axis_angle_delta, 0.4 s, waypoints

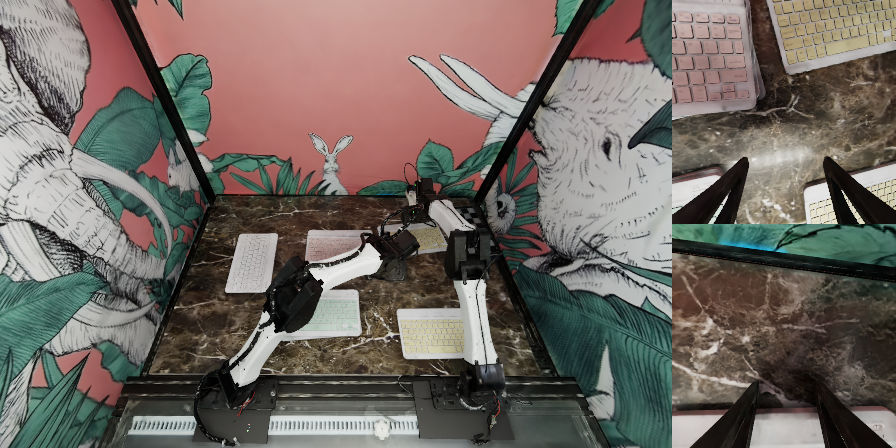R 617 -250 14, 48 7 -87, 14 -99 0, 56. L 326 -110 77, 34 -19 -92, -11 -98 16, 78. Camera -132 60 869, 64 -1 -77, 0 -100 1

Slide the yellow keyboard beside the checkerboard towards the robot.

right position: -0.5 0.0 -0.3; rotation: -0.14 0.91 0.39 1.7
left position: 0.0 0.0 0.0; rotation: 0.89 0.46 -0.03 0.2; gripper: 7.7
